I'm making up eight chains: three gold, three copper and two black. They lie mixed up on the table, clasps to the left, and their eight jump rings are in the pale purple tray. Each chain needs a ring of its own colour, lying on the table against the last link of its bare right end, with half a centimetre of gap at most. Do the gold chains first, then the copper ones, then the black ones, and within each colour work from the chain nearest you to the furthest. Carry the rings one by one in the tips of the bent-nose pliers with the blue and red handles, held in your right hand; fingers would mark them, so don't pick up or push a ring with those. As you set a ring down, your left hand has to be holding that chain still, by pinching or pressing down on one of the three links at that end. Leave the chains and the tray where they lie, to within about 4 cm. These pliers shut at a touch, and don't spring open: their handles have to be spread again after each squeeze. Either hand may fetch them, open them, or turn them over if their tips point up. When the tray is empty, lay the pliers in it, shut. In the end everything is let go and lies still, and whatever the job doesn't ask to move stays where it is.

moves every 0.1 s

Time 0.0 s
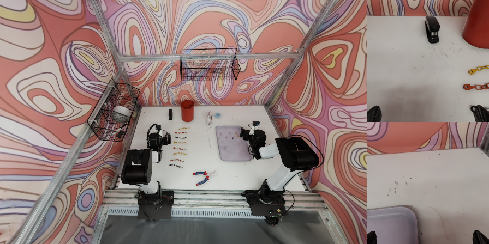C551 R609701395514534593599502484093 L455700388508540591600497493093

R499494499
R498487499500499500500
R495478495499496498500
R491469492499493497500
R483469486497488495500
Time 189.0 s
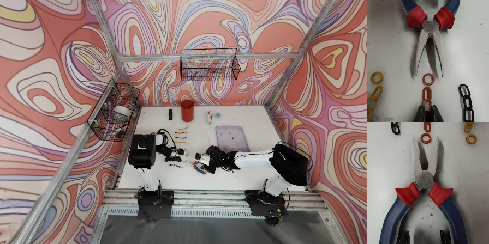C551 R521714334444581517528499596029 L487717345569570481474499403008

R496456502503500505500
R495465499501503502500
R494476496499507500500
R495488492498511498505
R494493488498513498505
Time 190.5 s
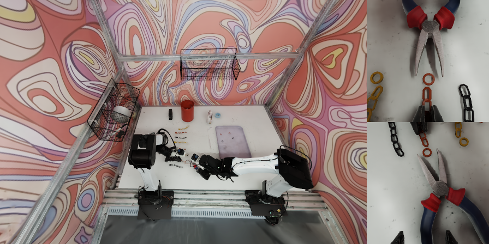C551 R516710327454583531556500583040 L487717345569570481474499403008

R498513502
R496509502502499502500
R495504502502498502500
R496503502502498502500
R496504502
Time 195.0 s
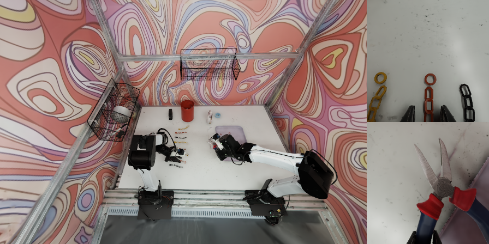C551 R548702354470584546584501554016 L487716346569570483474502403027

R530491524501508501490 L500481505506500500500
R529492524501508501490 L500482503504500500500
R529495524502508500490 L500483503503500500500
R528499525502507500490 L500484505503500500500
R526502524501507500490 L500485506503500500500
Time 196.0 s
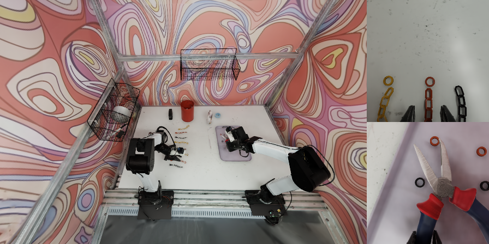C551 R570709368484587547595499533016 L487711345569570484474503403027

R501501512505500502490 L500493506504500500500
R500502511504500502490 L500493505504500500500
R500501510504500502490 L500496504
R501500510504500502490 L500498502
R500500509504499502490
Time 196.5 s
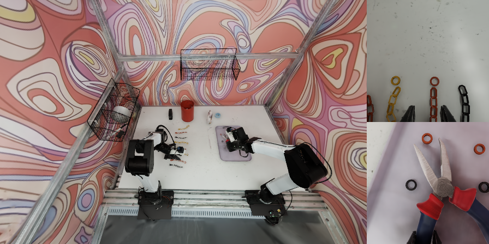C551 R571712370485587548595500531016 L487709347569571486474506404027

R499501509504499501490
R497500508504499501490
R497497507504499502490
R497494507505499502490
R497493506505499502490
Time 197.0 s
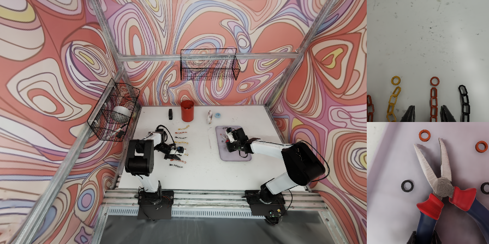C551 R571714370485587548595499531016 L487709347569571486474506404027

R497492506504499502490
R497492506504499502490
R497492506504499501490
R498493505503499501490
R499494503
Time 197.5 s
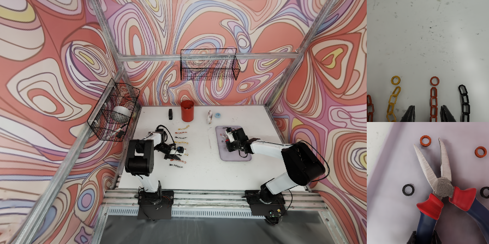C551 R571714371484585550595499531016 L487709347569571486474506404027

R499495502
R499495502
R499495502
R500496502
R500498502
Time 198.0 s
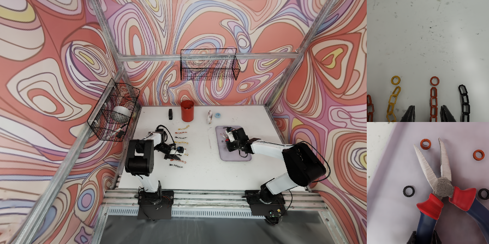C551 R571713371484585550595499531016 L487709347569571486474506404027

R500498501
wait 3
R499501500500500500504 L501496503499499500500
R499504499499500500500 L501491505499498500500
R499506499 L502489513498493500500
R499507499 L502489517496489500500
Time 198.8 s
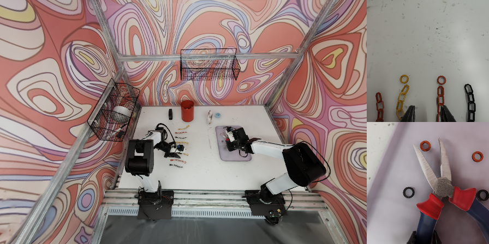C551 R571713372484585551595499531016 L487706350569571488477507403027

R499508499 L503493527495484499495
R499509499 L505496535495480499495
R499510498 L506504538495479498500
R500510498 L506511537494479498500
R500511497 L505518531495483498500
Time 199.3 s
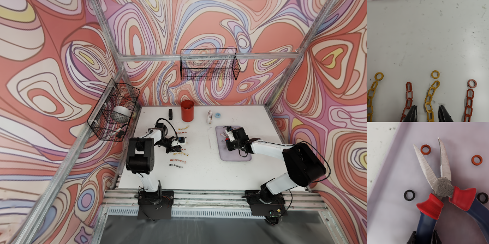C551 R571712372483584552595499531016 L488707360570571500498502400022

R500511496497500499500 L505520527497486498500
R500511496497500499500 L505518519499491498500
R501510496497500499500 L504516512499494498500
R501507497 L504513505499497498500
R501504498 L503511500
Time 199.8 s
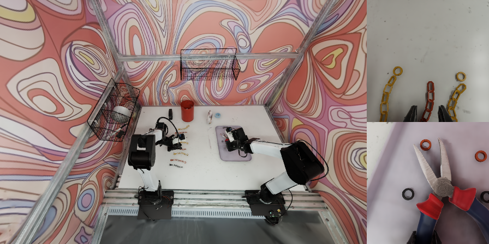C551 R571714372484585550595499531016 L488710367570571507508501400022

R501503498499500500520 L503509497
R501503498499500500520 L503508496
R501503497499500499513 L503508496
R501505495 L503508495
R502505494 L503507496
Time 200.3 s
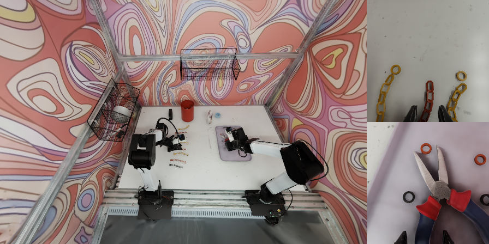C551 R570714373484584551595499531035 L488712366570571506509499400022

R503504495 L503503497
R501489499501500500507 L503500500
R500474502504500502507 L502499500
R499464502504500502521
R498457504505500502518
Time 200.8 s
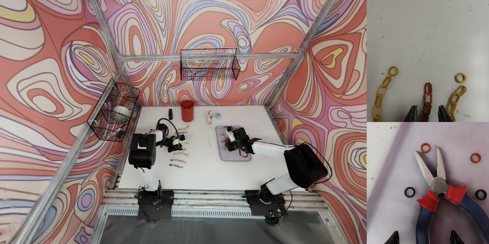C551 R571710372483584552595500531054 L489713366571570506509499400022

R501467507503495501540
R506481507502491500534
R509492505500487499518
R509494505500484499500
R505493506501482500500
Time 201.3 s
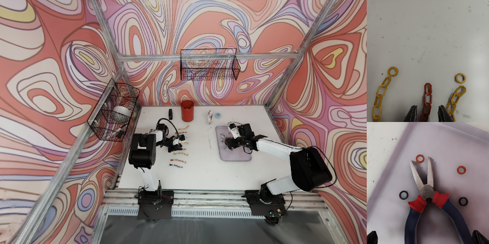C551 R574706374479583552593499538091 L489713366571570506509499400022

R503493508502481501500
R501494508502481501500
R501494507502481501500
R497496504501487501500
R493498502501492501500
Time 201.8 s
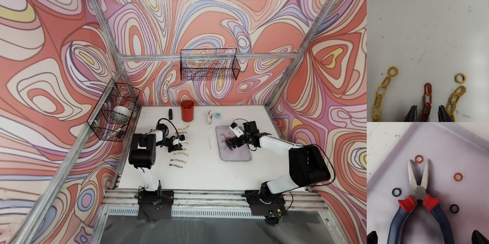C551 R578706376471583548585499553091 L489713366571570506509499400022

R492503500501496501500
R494508501501497501500
R494513501501497501500
R494515500
R494512501501497501500
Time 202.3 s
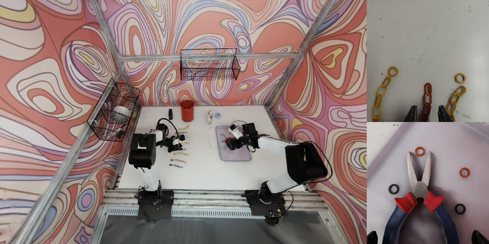C551 R578711376471584546584500554091 L489713366571570506509499400022

R494508503502497501500
R493506504503498501500
R494504503503498502500
R494504501502498501500
R495504501502498501500
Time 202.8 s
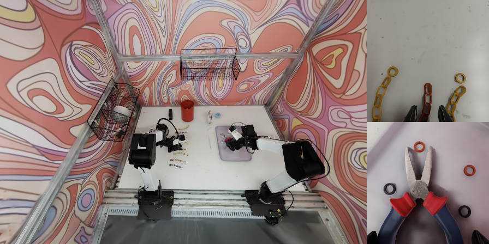C551 R578714376470583547584499554091 L489713366571570506509499400022

R495506501502498501500
R495505501
R495502501
R495498502
R495498502
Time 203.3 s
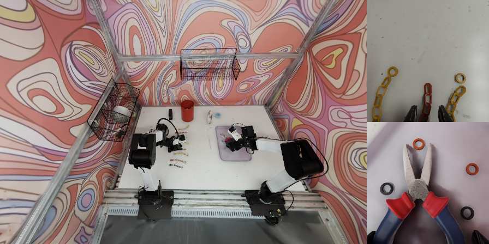C551 R578716376470583547584499554091 L489713366571570506509499400022

R495498501
R495499500
R495499500
R496499500
R498500500
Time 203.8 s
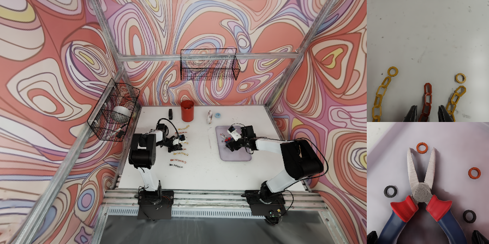C551 R577716376469582548583499555091 L489713366571570506509499400022

hold
hold
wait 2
R500500500500500500494 L504503500
R499499499500500500494 L508505500
R499499499500500500489 L509508500
